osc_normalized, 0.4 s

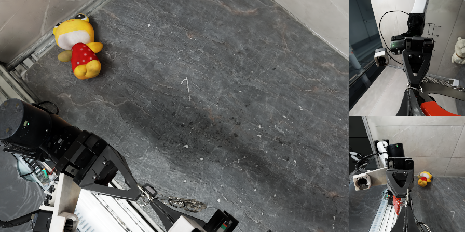R 117 -4 354, -8 98 -18, 100 8 -1, 1. L 105 42 351, 20 -93 32, 2 -32 -95, 2. Camera 145 -2 750, 19 18 -97, 70 -71 0

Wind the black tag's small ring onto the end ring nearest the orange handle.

[0.011, -0.010, 0.015, 0.014, -0.012, 0.106, 1.00, 0.019, -0.010, -0.011, 0.019, -0.062, -0.062, 1.00]
